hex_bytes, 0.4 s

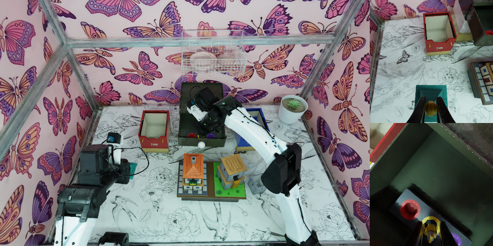R 56 714 545, -25 91 33, 80 0 61, 23. L -214 632 354, 9 66 74, 99 1 -12, 13. Camera 906, -1 77 64, 100 1 0

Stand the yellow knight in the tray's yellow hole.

9347F564180398A804C32800800800800800800ED1
